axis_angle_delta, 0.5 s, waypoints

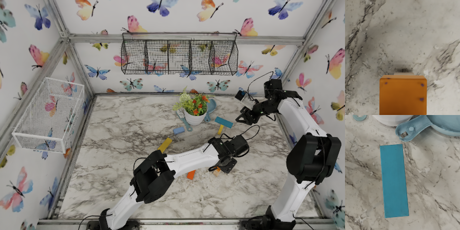R 448 -255 184, 33 46 -82, 82 -57 1, 55. L 252 -154 100, 29 -28 -91, -70 -71 0, 28. Camera -101 85 885, 62 -2 -79, -1 -100 2

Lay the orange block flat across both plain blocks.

right position: 0.0 0.0 0.0; gripper: 5.5
left position: 0.1 0.3 -1.3; rotation: 0.05 0.50 -0.86 0.6; gripper: 0.0
